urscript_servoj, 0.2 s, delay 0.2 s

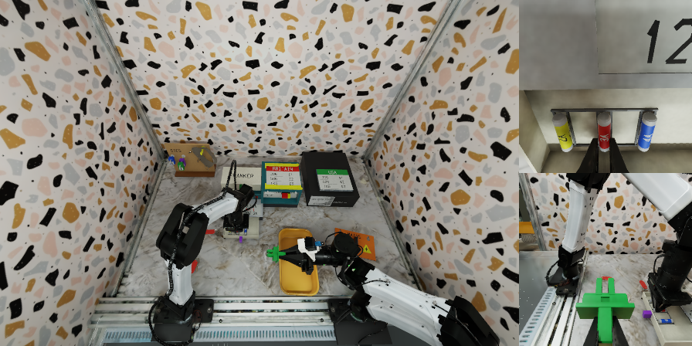R joints 41 52 14 34 -46 -3, 127 -29 211, 4 100 -5, 100 -4 0, 11. L joints -30 111 74 -55 1 -28, 292 135 28, -4 0 -100, -2 -100 0, 11. Camera -100 59 905, 63 -2 -78, -1 -100 2
servoj([0.7186, 0.9126, 0.2412, 0.5972, -0.8060, -0.0550]) # right
rq_move(226) # right
servoj([-0.5225, 1.9391, 1.2888, -0.9612, 0.0147, -0.4927]) # left
rq_move(226) # left

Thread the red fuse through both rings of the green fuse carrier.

rq_move(239) # right
servoj([-0.5219, 1.9402, 1.2712, -0.9477, 0.0295, -0.4928]) # left
